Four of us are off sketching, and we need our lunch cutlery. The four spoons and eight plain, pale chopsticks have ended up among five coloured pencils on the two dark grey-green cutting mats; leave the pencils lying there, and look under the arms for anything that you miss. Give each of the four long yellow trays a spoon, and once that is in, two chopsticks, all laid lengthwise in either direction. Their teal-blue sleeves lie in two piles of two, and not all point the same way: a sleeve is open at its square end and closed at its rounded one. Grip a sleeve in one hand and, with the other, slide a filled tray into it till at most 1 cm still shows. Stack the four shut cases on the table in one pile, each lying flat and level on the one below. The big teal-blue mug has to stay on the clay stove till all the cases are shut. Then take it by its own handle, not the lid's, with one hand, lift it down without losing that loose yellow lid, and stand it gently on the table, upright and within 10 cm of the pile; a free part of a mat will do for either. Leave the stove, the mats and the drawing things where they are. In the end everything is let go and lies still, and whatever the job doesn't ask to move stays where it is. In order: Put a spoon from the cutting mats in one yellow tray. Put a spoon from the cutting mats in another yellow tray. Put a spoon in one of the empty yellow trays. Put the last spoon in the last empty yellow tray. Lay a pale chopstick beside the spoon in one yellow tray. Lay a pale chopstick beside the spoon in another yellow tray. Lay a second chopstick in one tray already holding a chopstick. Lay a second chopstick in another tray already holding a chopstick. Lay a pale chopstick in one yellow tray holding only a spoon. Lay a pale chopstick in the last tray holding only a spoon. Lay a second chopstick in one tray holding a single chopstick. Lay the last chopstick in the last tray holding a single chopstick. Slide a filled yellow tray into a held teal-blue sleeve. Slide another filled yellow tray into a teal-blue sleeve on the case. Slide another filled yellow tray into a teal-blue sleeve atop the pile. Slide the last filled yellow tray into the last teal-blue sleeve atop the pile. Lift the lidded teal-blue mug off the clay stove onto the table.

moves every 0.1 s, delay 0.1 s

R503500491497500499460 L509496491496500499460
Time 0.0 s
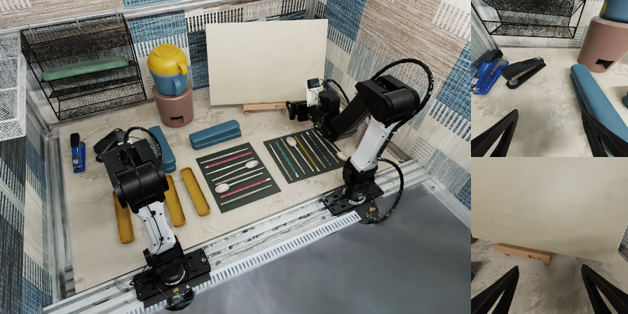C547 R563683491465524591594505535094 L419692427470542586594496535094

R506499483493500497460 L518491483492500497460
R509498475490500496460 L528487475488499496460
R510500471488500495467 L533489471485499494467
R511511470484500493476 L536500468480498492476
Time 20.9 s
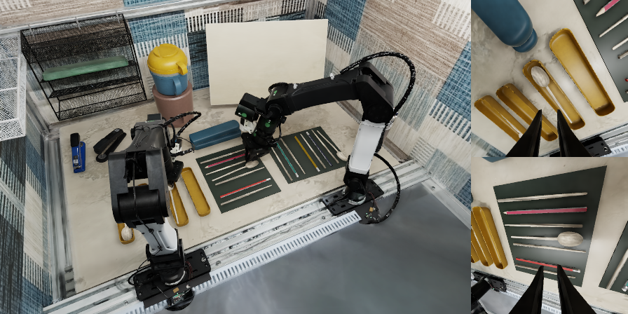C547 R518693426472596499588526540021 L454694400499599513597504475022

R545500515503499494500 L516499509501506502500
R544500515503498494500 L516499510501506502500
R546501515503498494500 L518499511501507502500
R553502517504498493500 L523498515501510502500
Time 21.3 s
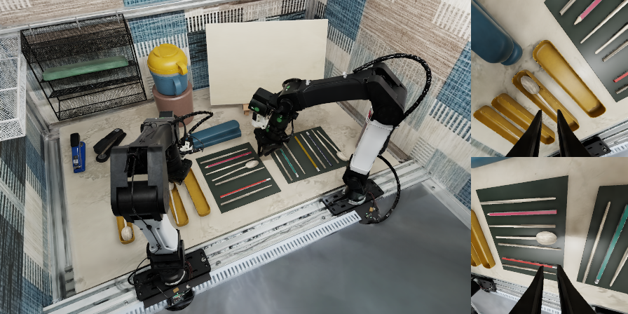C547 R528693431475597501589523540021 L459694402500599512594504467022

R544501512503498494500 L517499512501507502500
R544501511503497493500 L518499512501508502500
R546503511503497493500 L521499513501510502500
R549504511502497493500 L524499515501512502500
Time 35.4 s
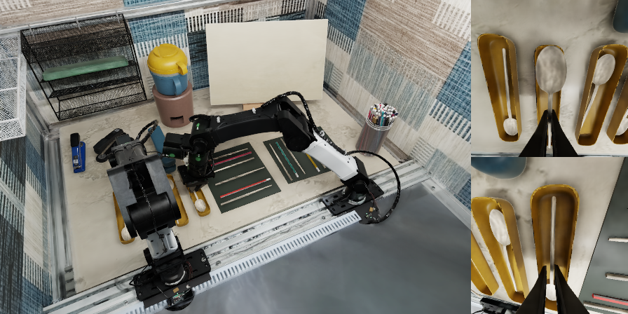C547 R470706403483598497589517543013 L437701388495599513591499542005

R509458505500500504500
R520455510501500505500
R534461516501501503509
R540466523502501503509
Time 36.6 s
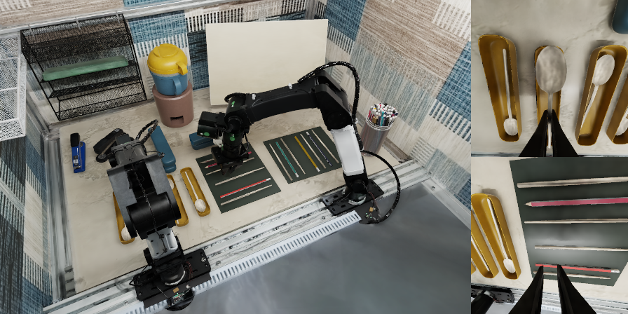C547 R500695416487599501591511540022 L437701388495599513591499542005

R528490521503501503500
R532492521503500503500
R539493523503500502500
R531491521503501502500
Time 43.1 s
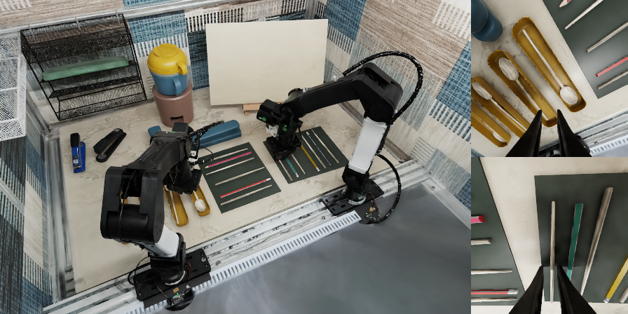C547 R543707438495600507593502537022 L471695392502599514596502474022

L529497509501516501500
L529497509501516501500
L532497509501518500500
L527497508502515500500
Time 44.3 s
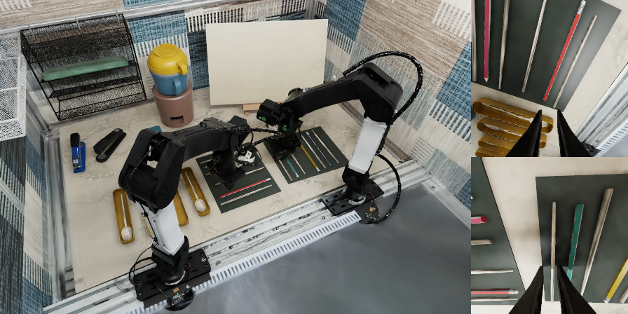C547 R543707438495600507593502537022 L499695399505599511566505425022

L531504506500517499500
L530507504500516498500
L525508503500513498500
L524510504499512497500
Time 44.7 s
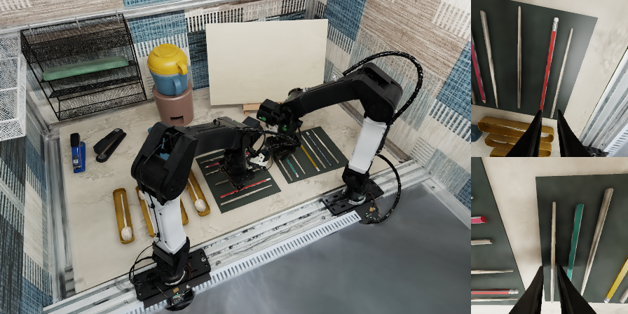C547 R543707438495600507593502537022 L507698401505599509553505415022

L521508503499510497500
L516508502500507497500
L513507501500505496500
L511508501500503496500
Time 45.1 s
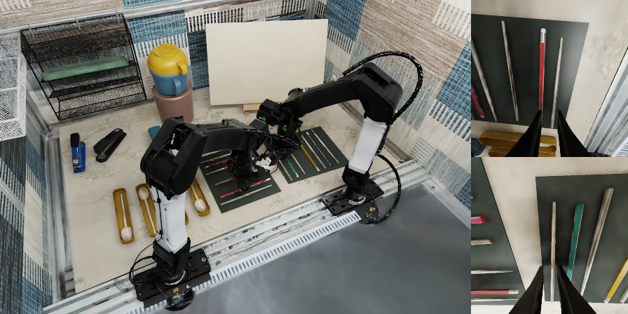C547 R543707438495600507593502537022 L511700402506599508546505412022

L509510499499503497500
L508512498499503498500
L507513496498503498500
L507513495498502498500
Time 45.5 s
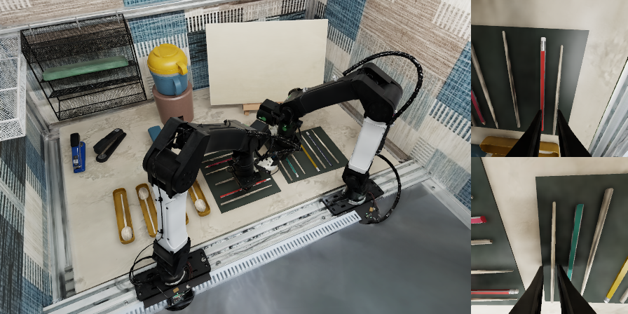C547 R543707438495600507593502537022 L513702404507599510545506411022

L505511494498502498500
L505508494498501498500
L504506494498501498500
L504505494497501498500
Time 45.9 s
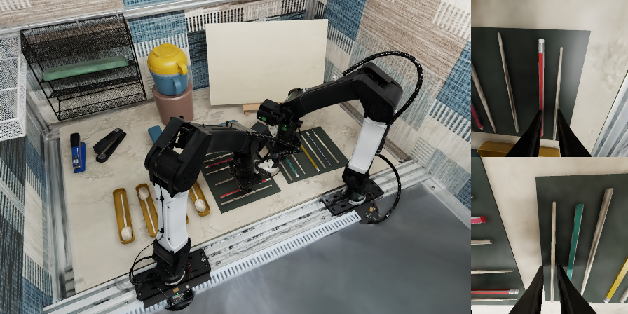C547 R543707438495600507593502537022 L513704404507599510544506410022

L503505493497501499500
L503505493497501499500
L502505493
L502503495
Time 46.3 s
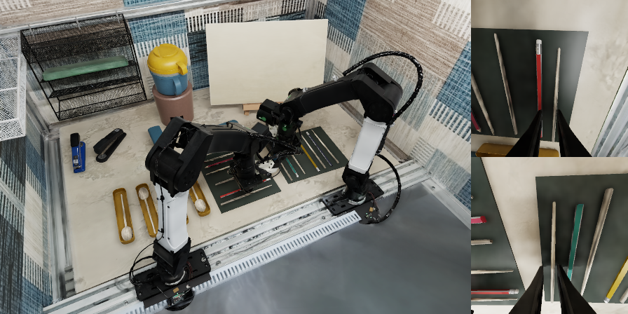C547 R543707438495600507593502537022 L514705403508599508544504410022

L501502498
hold
hold
hold
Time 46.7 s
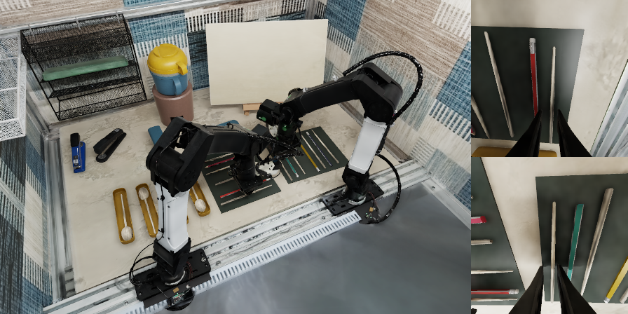C547 R543707438495600507593502537022 L514705402508599507543503410022

hold
R501501500 L499505499499500501500
R501502500 L498511498497501502500
R502505499499500498500 L498514497496501503500
R503508498499500497500 L497513497496501503500
R503509498498500497500 L498509498497501502500
R503508498499500497500 L498506498
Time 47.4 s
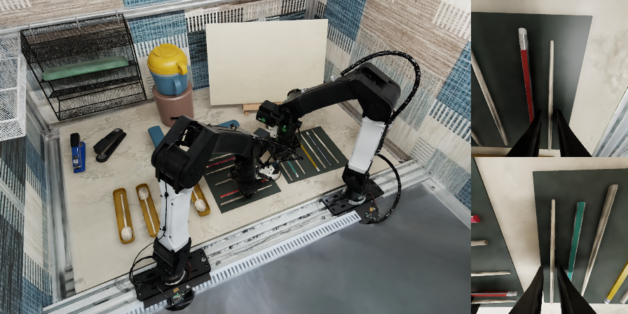C547 R543709438498600505593500537022 L513709401505600503543501410022

R503506499 L498507498498501502500
R503507499499500498500 L498508498497501502500
R503506500499501498478 L498508498497500502478
R503506499499501498478 L498508498498500502478
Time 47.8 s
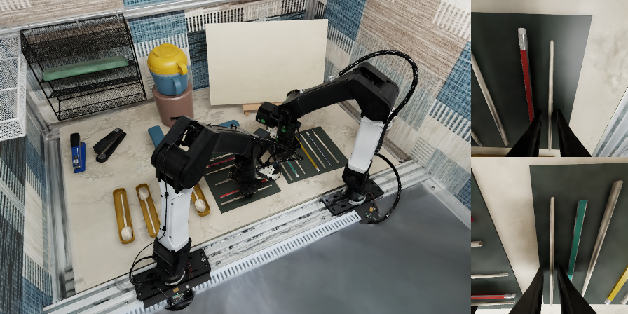C547 R543709438498600505593500537009 L514709401506600503543500410009

R503507498499500498492 L497508497498500502492
R503506498 L496506497498500502500
R503506498 L496505497498500502500
R503506498 L496505497498500502500
R503494498 L496490497498500502496
R503482498 L496474497498500502496
R498470496 L483462495498495502496
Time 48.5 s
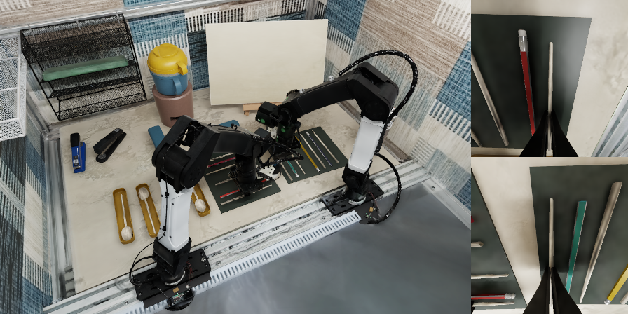C547 R544708438499600504593499537004 L513708401504600501543499410004

R490459495499501501497 L473453495500489501496
R480461489499501503497 L460458492501484500496
R475466483498500505497 L452466491502479500496
R478476481498500504497 L456480490501481501496
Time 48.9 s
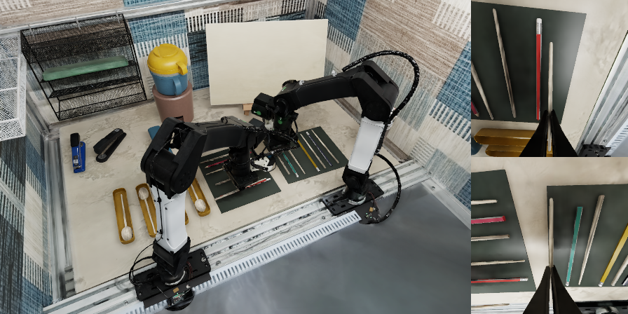C547 R538698437497600505593501537004 L505697400505600504552500415004

R474483480497501504497 L456490487499480502496
R469488479497502505497 L456493489500480502496
R469491482497502505497 L460493492501481502496
R466494481497502505497 L458492493503481501496
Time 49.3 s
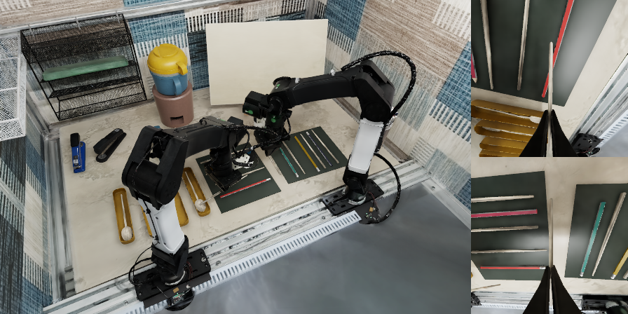C547 R529694431493600502592506539004 L492696396504600502567499426004

R463495481497502506497 L457492493503480501496
R464495483498502506497 L460494493503482502497
R461495482497502507497 L461493494503482502497
R459494482498502508497 L461494494503482502497
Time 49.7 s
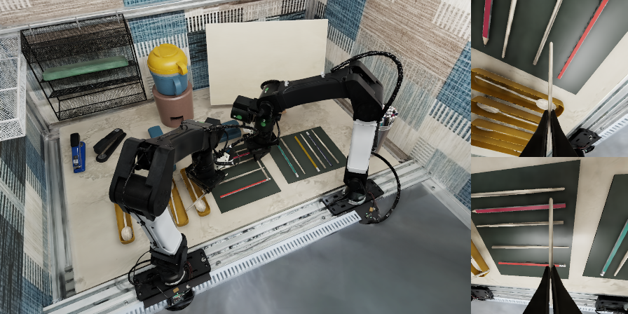C547 R519694425489599499592510538004 L482696394503600504579500439004

R461494485498502508497 L464495493503483502497
R460494483498501508497 L464494493503484502497
R457494482498502509497 L464495492502484502497
R461495483498501508497 L467495493502486502497
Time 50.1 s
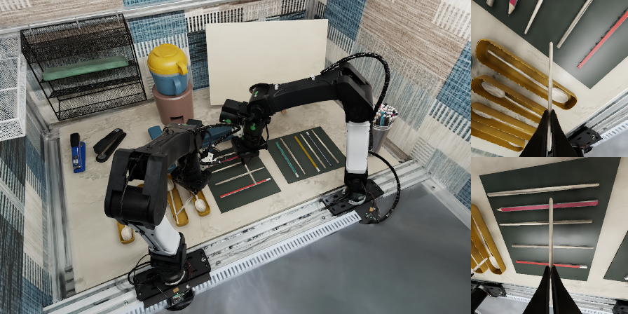C547 R509694421484599498591515538004 L471695393502600506588501453004

R459495481498501508497 L467496492501486502497
R457494481497501508497 L468495491502487502497
R460494484498501508497 L470496492502488502497
R459494482497501509497 L470495491502488502496
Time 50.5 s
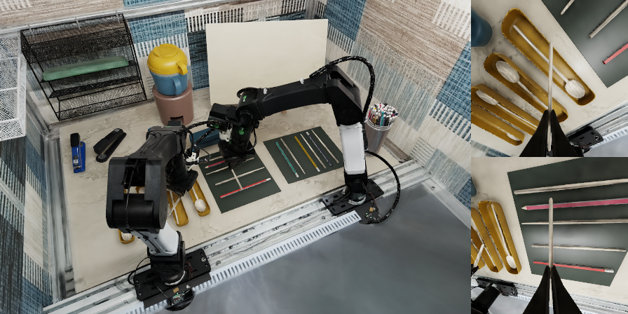C547 R499694416480598496590520537004 L462695391501600506594501467004

R459495480497501508497 L469496492501489502497
R461495482498501508497 L472496492501490502497
R458495480498501508497 L472496491501490502496
R458494480497501508497 L471496490501489502496
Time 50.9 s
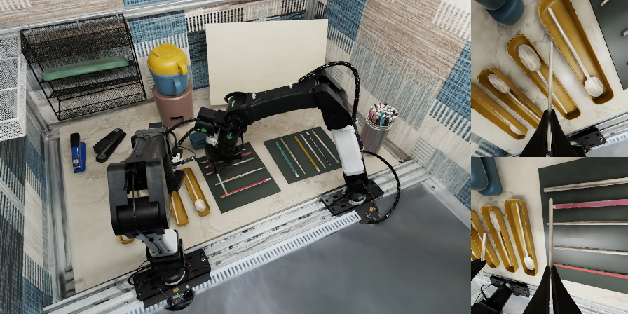C547 R487694410474596494589527537004 L453695389500600507598502481004

R460494482497501508497 L473496491502490502496
R459494481497500509497 L472496491502489502496
R459495479497500508497 L471496492502489502496
R461495481498500508497 L473495494502490501496
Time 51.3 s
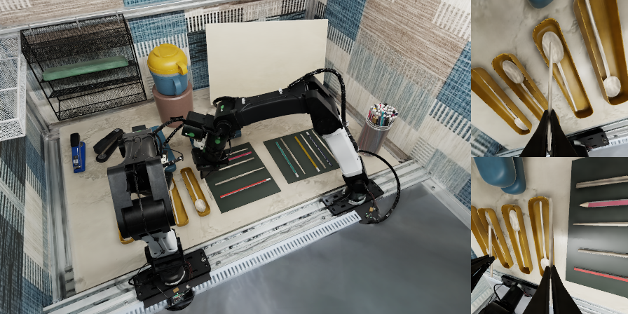C547 R475693406468594492587532536004 L444696387498600507600502494004

R459496479498500508497 L471495495503489501496
R459498478497500508497 L469495496503488501496
R463498481497501507497 L472496498503489502497
R466502481497500507497 L466496498503488502496
